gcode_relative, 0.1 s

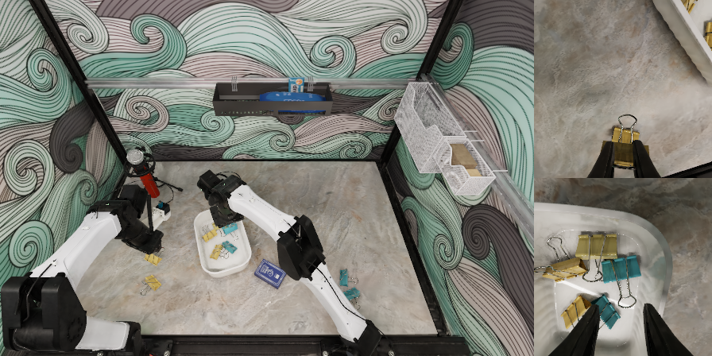R 381 74 91, 27 9 -96, 39 -92 2, 37. L 265 287 121, 15 -8 -99, -38 -92 2, 19. Camera -134 -60 893, 66 0 -75, 0 -100 0

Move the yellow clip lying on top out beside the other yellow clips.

T1 G91 G1 X-1.0 Y-1.1 Z-6.9 A-0.6 B0.6 C0.0 S37.7
T2 G91 G1 X-0.8 Y0.3 Z-12.8 A0.0 B0.2 C0.0 S0.0
